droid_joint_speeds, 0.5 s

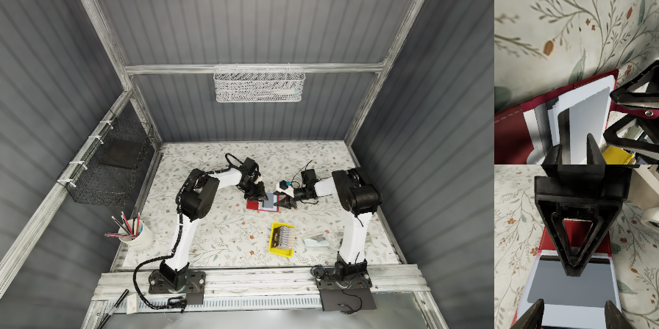R joints 9 117 52 3 -59 -60, 341 -100 26, 9 89 -45, 100 -9 1, 52. L joints -34 130 89 -32 36 -32, 345 -42 21, -12 -63 -77, -9 -77 64, 22. Camera -148 42 876, 64 -1 -77, -2 -100 -1

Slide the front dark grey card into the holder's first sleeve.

[-0.03, -0.19, -0.04, -0.10, 0.05, 0.07, 0.46, 0.05, -0.06, -0.07, 0.02, 0.09, 0.05, 0.92]
